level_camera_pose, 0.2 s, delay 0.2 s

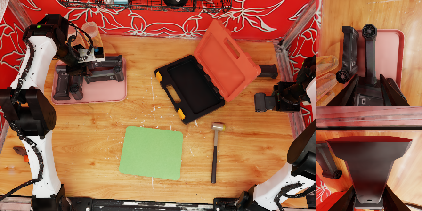R 446 768 363, -5 98 19, -2 19 -98, 50. L -256 755 497, 36 92 14, 11 10 -99, 49. Camera 852, 1 91 41, 100 -2 0
R611692341495598519498519402050 L436689374536592514511510401049

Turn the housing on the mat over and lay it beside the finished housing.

R609694359490599512496511401008 L436689374536592514512510401049
